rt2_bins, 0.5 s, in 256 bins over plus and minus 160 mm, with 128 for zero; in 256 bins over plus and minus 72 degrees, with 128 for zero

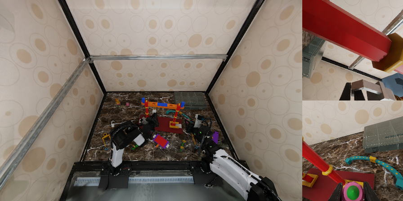R 279 -214 175, 94 24 -26, 13 -92 -36, 27. L 352 24 165, 94 -35 7, 11 46 88, 4. Camera -126 71 897, 65 -2 -76, -2 -100 0

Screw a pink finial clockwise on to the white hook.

0 126 198 165 154 114 157 220 128 129 128 128 128 128 255
